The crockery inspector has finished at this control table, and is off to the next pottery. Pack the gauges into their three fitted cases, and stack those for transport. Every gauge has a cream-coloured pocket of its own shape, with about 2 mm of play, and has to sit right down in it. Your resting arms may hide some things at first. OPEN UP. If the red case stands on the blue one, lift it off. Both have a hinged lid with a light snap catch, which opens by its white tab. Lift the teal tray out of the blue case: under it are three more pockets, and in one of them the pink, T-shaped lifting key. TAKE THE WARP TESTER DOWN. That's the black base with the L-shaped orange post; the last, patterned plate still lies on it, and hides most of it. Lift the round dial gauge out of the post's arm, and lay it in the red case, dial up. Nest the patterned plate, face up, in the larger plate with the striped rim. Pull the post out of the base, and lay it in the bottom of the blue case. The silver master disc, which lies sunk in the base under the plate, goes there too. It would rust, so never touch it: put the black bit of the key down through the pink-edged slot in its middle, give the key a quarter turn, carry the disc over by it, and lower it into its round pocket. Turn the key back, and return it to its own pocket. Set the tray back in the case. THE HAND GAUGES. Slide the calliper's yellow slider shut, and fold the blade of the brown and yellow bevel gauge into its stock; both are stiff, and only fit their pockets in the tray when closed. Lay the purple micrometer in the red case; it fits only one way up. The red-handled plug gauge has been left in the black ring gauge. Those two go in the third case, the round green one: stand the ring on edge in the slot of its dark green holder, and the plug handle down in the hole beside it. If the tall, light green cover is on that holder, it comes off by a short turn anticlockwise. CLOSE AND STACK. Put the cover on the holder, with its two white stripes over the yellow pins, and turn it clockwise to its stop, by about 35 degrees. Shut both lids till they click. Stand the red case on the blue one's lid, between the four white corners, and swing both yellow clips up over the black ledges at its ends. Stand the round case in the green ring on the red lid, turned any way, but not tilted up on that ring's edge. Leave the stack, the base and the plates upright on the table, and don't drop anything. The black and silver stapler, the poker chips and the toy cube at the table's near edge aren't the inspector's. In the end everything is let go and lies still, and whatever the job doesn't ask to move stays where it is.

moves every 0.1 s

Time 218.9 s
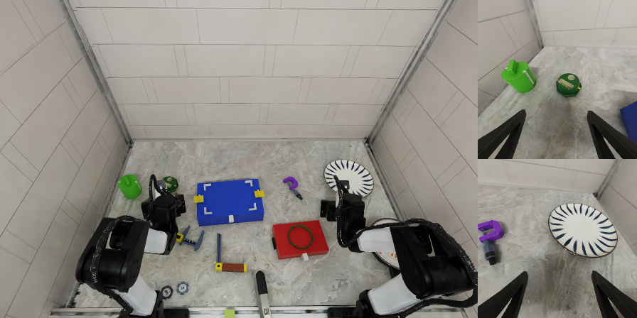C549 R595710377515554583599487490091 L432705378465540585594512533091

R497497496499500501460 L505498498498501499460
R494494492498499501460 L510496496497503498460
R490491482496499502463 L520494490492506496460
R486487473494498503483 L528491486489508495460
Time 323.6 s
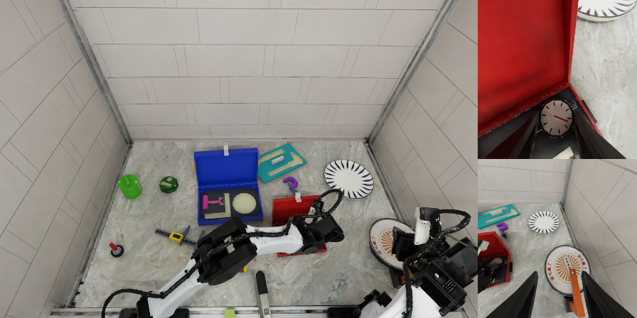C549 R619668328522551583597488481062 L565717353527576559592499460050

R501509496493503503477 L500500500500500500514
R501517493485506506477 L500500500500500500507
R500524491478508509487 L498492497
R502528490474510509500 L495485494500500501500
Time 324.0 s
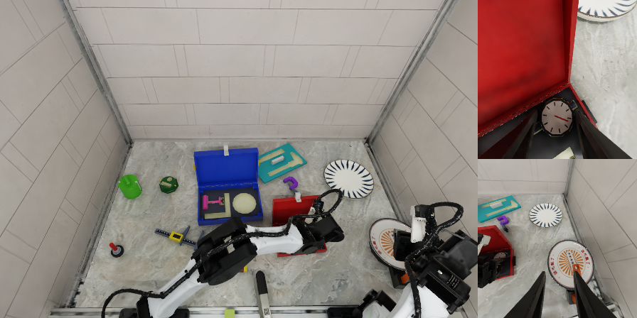C549 R617671328519562576598491483039 L565717353526576559592499460057

R504531489471511507500 L492473491499500502500
R506531488470512503500 L488462488
R507529488470512498500 L483450490
R508527488471511494500 L476440495501501499500
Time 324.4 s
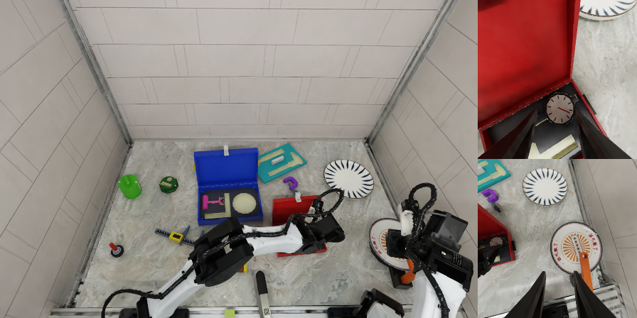C549 R615680327517582555598490484039 L563712351525578558592500461057

R509522488475510490500 L467442497
R510518489479510488500 L462449497
R510513490483508488500 L461459498
R510512492485507486500 L459465499
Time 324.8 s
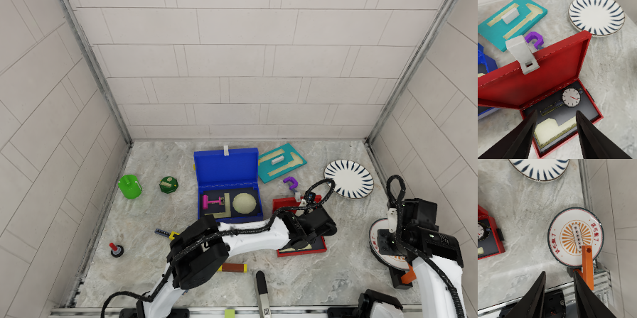C549 R614685326525590536597479485039 L553699350525576560592499462057

R509512493486505485500 L457468498500503500500
R508512494487504485500 L459470496499504500500
R508513493488504484500 L459469496499504499500
R508515492488503483500 L461470496499504498500
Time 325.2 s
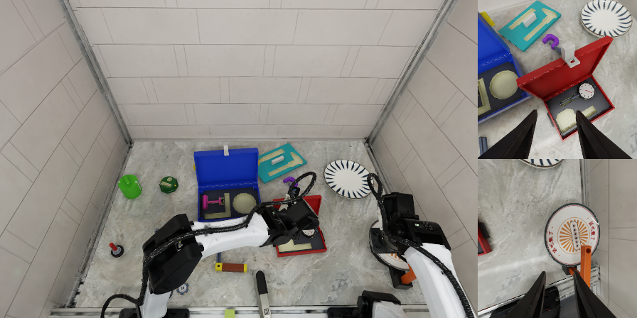C549 R613688327535589527594466490039 L539693350524576560592500462057

R507517491488502483500 L460475494499505499500
R508520491488500479500 L459477494499504499500
R508521492489499476500 L459477494499504500500
R508521493491497473500 L461476495499503499500
